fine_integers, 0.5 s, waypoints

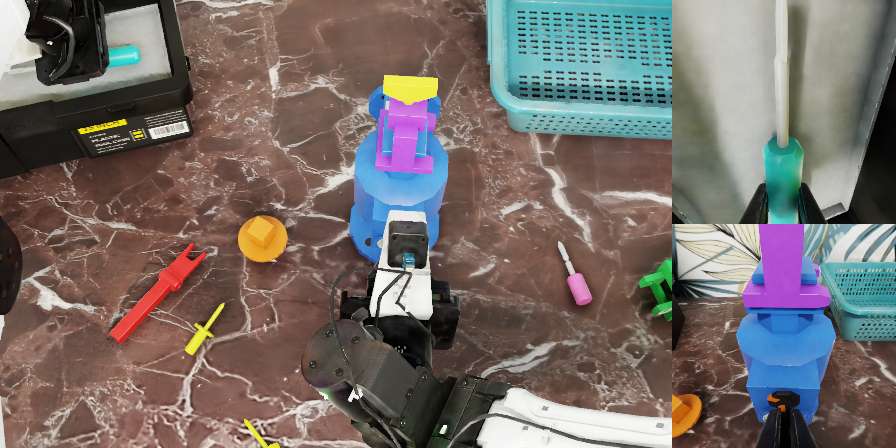R 298 -51 143, 95 -5 -30, -6 -100 -2, 9. L 544 272 111, 30 -5 -95, 95 15 29, 21. Camera 7 -2 857, 41 1 -91, 0 -100 -1
29819,-5059,14330,25148,-887,18539,898,54361,27234,11092,18813,21715,2343,2060

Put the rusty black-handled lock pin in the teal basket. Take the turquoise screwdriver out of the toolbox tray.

28221,-5116,14215,25148,-887,18539,0,54337,27336,15542,18424,21245,2986,0
